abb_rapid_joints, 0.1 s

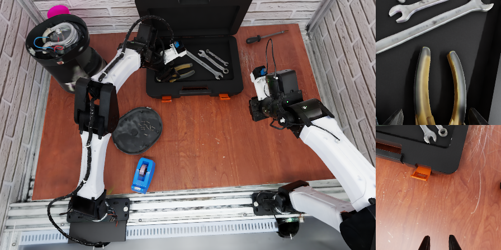R joints 16 70 53 -39 0 0, 306 -217 165, 53 16 -83, 28 -96 0, 18. L joints -17 142 118 -40 31 45, 520 47 51, 20 -61 -77, -94 -34 2, 65. Camera -21 19 856, 35 -2 -94, -4 -100 1
T_ROB_R: MoveAbsJ [16.4,69.6,53.1,-39.1,0.0,-0.2], vmax, fine, tool0;
T_ROB_R: g_MoveTo 18.2;
T_ROB_L: MoveAbsJ [-17.5,142.2,118.3,-39.8,30.8,44.6], vmax, fine, tool0;
T_ROB_L: g_MoveTo 65.2;

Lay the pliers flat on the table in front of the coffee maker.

T_ROB_R: g_MoveTo 19.1;
T_ROB_L: MoveAbsJ [-17.8,143.0,116.5,-37.3,30.6,44.0], vmax, fine, tool0;
T_ROB_L: g_MoveTo 65.4;
